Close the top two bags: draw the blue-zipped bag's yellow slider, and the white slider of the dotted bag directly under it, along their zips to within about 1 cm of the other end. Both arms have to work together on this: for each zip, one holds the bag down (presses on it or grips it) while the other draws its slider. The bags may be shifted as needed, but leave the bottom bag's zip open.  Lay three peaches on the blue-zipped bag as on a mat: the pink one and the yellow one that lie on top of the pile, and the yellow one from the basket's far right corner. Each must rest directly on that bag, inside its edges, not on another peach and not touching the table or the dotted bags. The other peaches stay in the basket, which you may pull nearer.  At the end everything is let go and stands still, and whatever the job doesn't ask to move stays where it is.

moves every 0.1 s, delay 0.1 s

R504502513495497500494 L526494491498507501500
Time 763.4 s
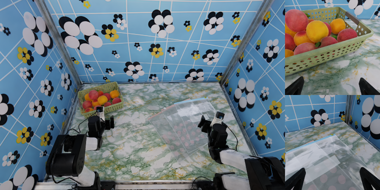C550 R601695365527523593595507470092 L440703375506541591600498494093

R508505526491494500494 L553487483496514502500
R510505539487491499490 L574481475494520502495
R508505543486488499493 L577481472493521503495
R505508542484486499490 L573488473491520504494
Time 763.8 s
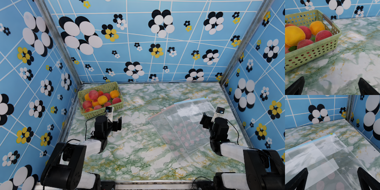C550 R604696372525531592596505473082 L458698370522542588597499476090

R505512539483485500494 L572492475490519504500
R505515538482485500491 L572494477491519504500
R505516536482485500494 L572495479492519504500
R505517536481486500490 L573498483494519504494
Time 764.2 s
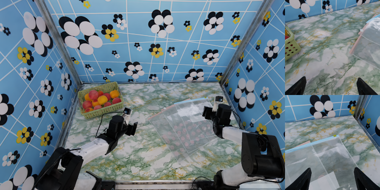C550 R607698386514544589599501483071 L485694361542549576588500452085

R505518535481486500493 L575503485494519504494
R506520534481486500488 L576508486495520504493
R507523532481487500492 L578508488496521503500
R508525531480487500489 L580509490498523502495
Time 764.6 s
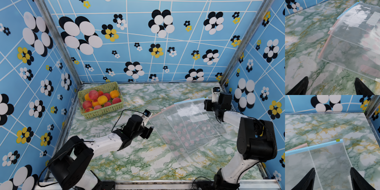C550 R610701400504557582600499495057 L510696356556556562574500433077

R508526530480487500492 L583510490499524502500
R508526529480487501488 L585510489499526501495
R508526526481487501492 L585511488499527501500
R506525520482489501489 L584512488499527501494
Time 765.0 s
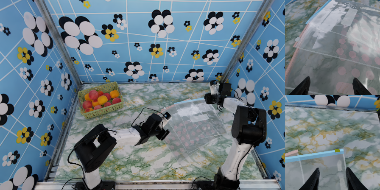C550 R614707414497569572600498507042 L536701354567559546557499418071

R505524514482490502493 L582514487499527501500
R502521507484492502500 L572519491499523502500
R502519504486493502500 L563524494498519502500
R501516497489495502500 L547529500498513502500
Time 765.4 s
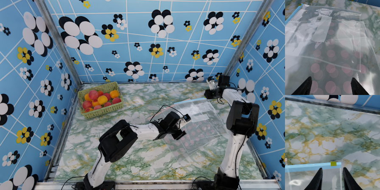C550 R616711422491577563599498516034 L562706354576559529536499407066

R501513495491496502500 L536533505498508502500
R500510494494497502500 L522531503498505502500
R500507496496498502500 L514527501499504501500
R501507497497499502500 L507521497499504500500
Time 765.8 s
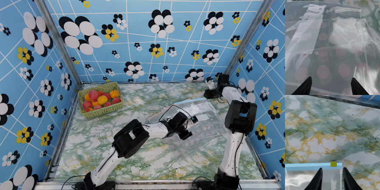C550 R616713422489581558598499519034 L573715356576561523530499405066

R501506498497499502500 L505520495500503500500
R501506498498499502500 L503519495499503500500
R501505499 L501519494498503501500
R501505498 L499519493498503502500
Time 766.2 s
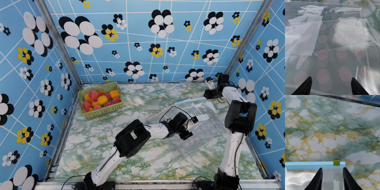C550 R616714422489582557598500520034 L574716357578558524529500404066

R501504499 L499519493497503503500
L498519493497502503500
L498519493497502503500
R499498501 L498519493497502504500
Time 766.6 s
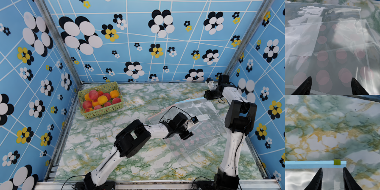C550 R616715421487582555598502520034 L575716357579557523529500404066

L496519493497502504500
L495518493497501505500
L494518493497501505500
L494518494497501505500
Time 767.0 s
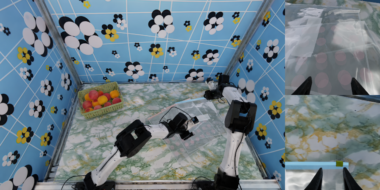C550 R616715421487582556598502520034 L576716357580556523528500404066

L494517494497500505500
L494516494497500505500
L494516495497500505500
L494516495497500505500
L494516494497500505500
L493516495497500505500
L493516495497500505500
L493516495497500505500
L493516495497500505500
L494516494497500505500
L493516495497500505500
R506504505 L493516495497500505500
R513509510 L493516494497500505500
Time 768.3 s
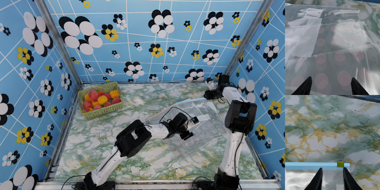C550 R616715421487582556598502520034 L576716357580555522527500404066

R512514510 L493516495497500505500
R510521503 L493516495497500505500
R506522496497501501500 L493516495497500505500
R503517497 L493516494497500505500
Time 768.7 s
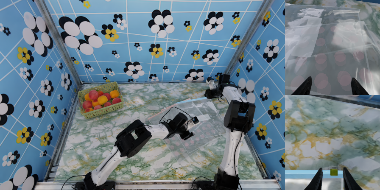C550 R619717425488581557598501519034 L576716357580555522527500404066

R502512497 L493516495497500505500
R502512497 L493516495497500505500
R501513497 L493516494497500505500
R501512496 L493516495497500505500
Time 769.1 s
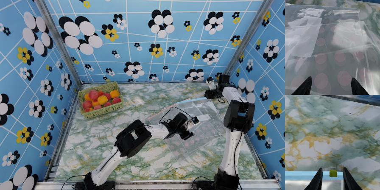C550 R619718425488581557598501519034 L576716357580555522527500404066

R501512496 L493516495497500505500
R501512496 L493516495497500505500
R501512496 L493516495497500505500
R501511496 L493516494497500505500
R502508498 L493516495497500505500
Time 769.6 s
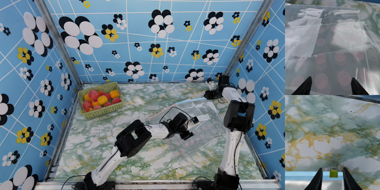C550 R619719424488582557598501519034 L576716357580555522527500404066

R502505499 L493516495497500505500
R502502500 L493516495497500505500
L493516495497500505500
L493516494497500505500
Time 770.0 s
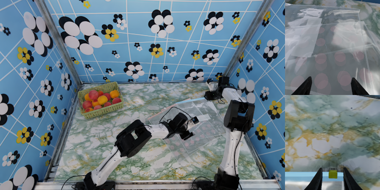C550 R620720424488582556598501519034 L576716357580555522527500404066

L493516494497500505500
L493516495497500505500
R499501499499500500476 L493515495497500505500
R499501499499500500476 L493514494497500505500
R491500497499500500487 L493513494497500505500
